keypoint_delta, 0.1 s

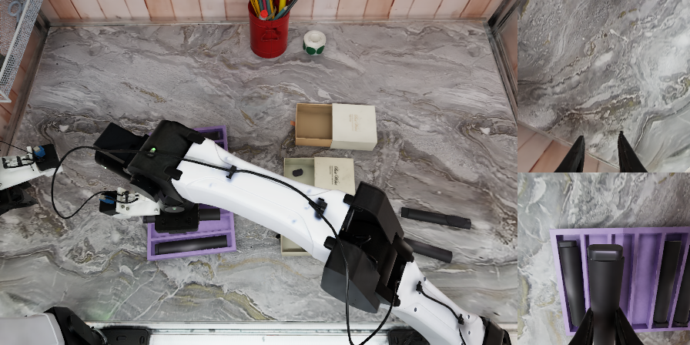R -147 617 191, -15 99 1, -8 -2 100, 20. L -416 591 222, 11 98 17, 43 11 -90, 32. Camera 693, -1 92 40, 100 1 0

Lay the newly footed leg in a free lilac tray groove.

R500516497512501515515503475 L501503493499501498498502497
